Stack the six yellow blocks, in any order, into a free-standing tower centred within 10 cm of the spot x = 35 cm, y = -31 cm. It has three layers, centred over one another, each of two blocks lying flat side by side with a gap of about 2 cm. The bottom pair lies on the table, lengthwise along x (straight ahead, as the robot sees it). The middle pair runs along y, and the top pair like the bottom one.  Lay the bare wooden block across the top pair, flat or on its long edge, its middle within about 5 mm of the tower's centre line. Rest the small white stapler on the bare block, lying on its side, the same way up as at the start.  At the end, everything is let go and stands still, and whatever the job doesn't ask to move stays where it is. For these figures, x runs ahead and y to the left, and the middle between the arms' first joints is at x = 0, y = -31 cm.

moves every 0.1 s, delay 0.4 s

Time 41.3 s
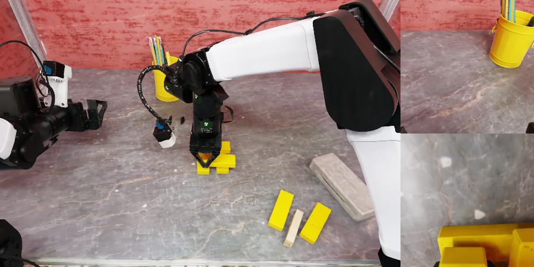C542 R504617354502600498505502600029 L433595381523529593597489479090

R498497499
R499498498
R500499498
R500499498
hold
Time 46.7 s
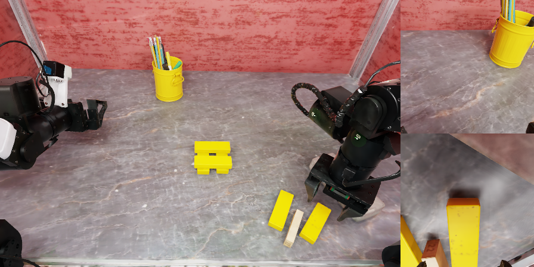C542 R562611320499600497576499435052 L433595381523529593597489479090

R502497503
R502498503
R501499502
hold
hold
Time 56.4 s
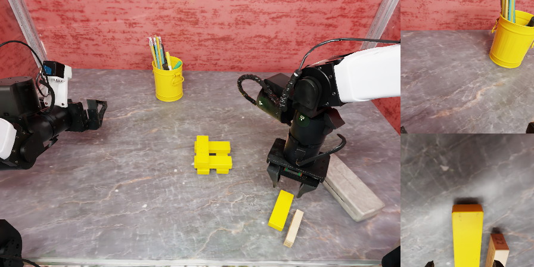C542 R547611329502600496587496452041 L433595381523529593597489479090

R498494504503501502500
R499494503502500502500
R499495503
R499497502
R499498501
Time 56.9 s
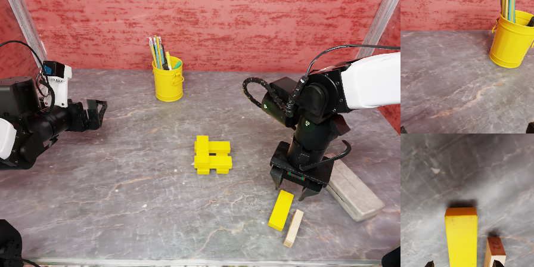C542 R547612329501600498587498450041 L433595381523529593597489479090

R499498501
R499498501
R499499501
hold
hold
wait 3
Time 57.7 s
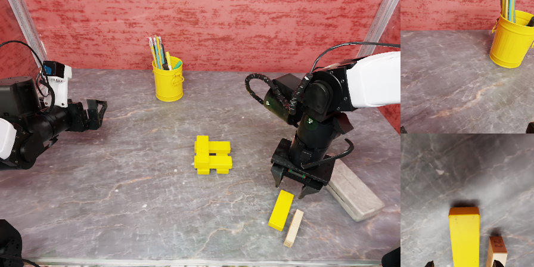C542 R547610330499600499586500449041 L433595381523529593597489479090

hold
R500510500
R500518500
R500524500
R502524497
R502522497
R501519498
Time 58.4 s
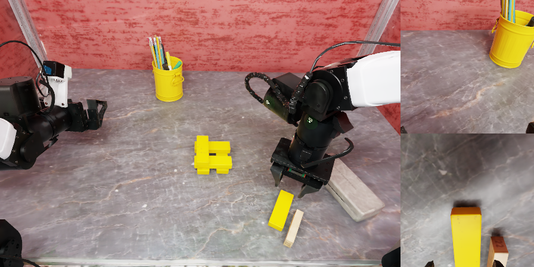C542 R546610331499600500587501450041 L433595381523529593597489479090

R502520497
R503520496
R503519495
R503518496
R503518495
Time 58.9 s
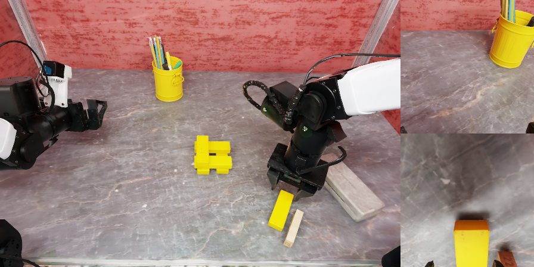C542 R546615331498600501587502450041 L433595381523529593597489479090

R503516495
R503514495
R504512494
R504512494
R504512494
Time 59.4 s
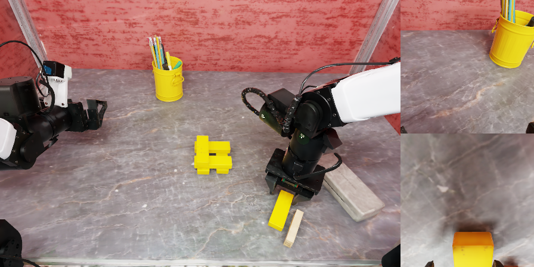C542 R546619331498600501587502450041 L433595381523529593597489479090

R504512494
R504512494
R504512494
R504512494
R504512494
R504512494
R504512494
R504512494
R504512494
R504500495
R505489495
R505488496498500498509
R504487497499500499509
R501493500500499500505
R499497502
R498501503
R498504503
R499505501
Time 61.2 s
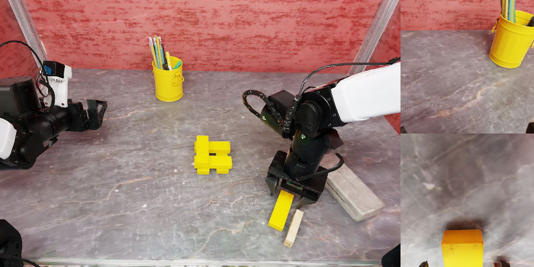C542 R547619330500600498587499450050 L433595381523529593597489479090

R501508499
R501509498
R501508499
R500505499
R500502500
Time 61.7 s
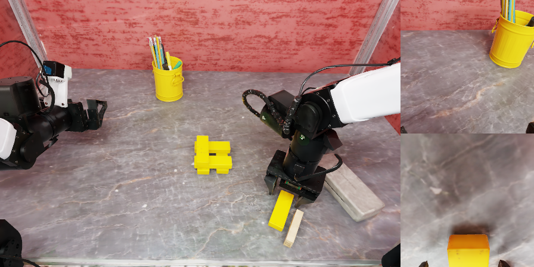C542 R547620331499600500587501450050 L433595381523529593597489479090

hold
R501501498
R501501498
R502501497
R502500497
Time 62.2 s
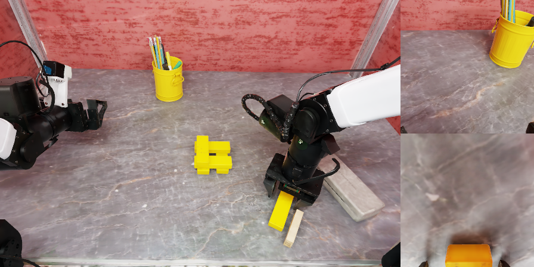C542 R547622331499600500587501450050 L433595381523529593597489479090

R501500498
hold
hold
R501499499500500500471
R501499499500500500471
R500499499500500500484
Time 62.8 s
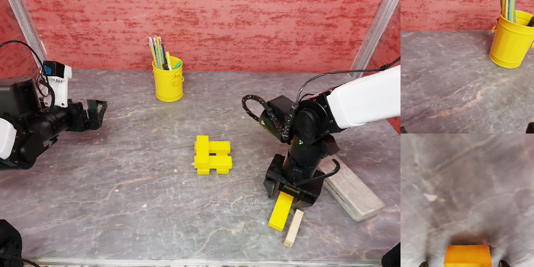C542 R547623331499600500587501450050 L433595381523529593597489479090

R500499500500500500492
R500499500500500500493
R500499500500500500493
R500489500
R500479500
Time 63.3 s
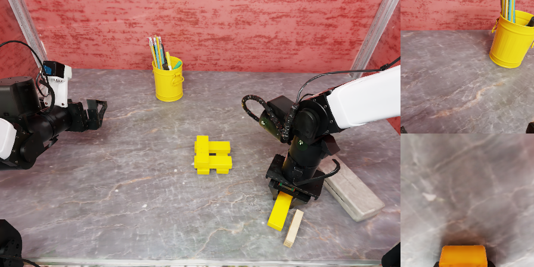C542 R547623331499600500587501450029 L433595381523529593597489479090

R500468501
R497460505
R493463510503494501490
R491469511501487500490
R479478524500483500490
R468483537500481500490
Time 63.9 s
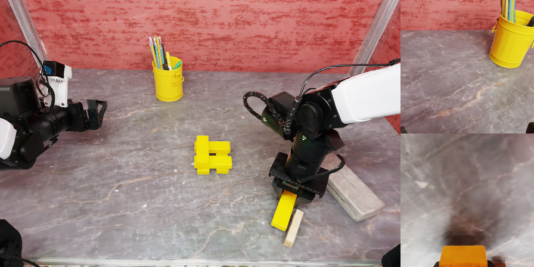C542 R548618329500600498587499450029 L433595381523529593597489479090

R458489547500481500490
R454490548501480500490
R454491547501480500490
R455493546501481500490
R457497546501481500490
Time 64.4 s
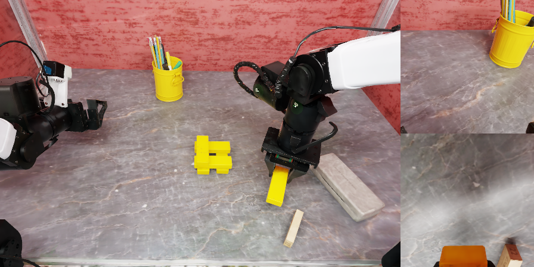C542 R541608339500600499593500463029 L433595381523529593597489479090

R457500545500481499490
R466511535500484499490
R475521524500487499490
R489519509499492498490
R493511505500495499490
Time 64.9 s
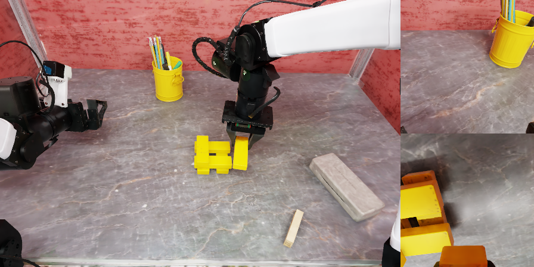C542 R523606359499600500599501485029 L433595381523529593597489479090

R492502506502497501490
R492497507503498502490
R492497507503499502490
R492497507503499501490
R493498506503499501490
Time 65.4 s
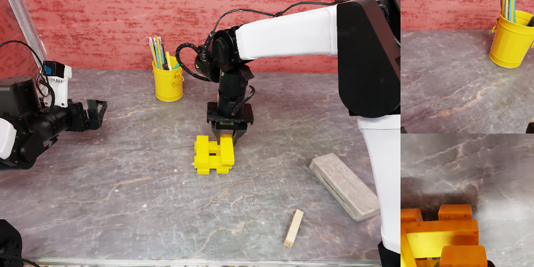C542 R517612365501600497600499497029 L433595381523529593597489479090

R495501504
R499504502
R501504501
R501502501
hold
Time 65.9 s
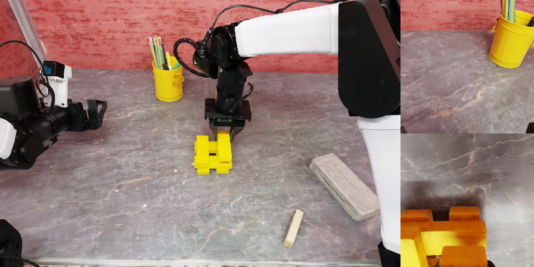C542 R515610367499600499600501498029 L433595381523529593597489479090

hold
hold
R501508500
R502516500
R502515500
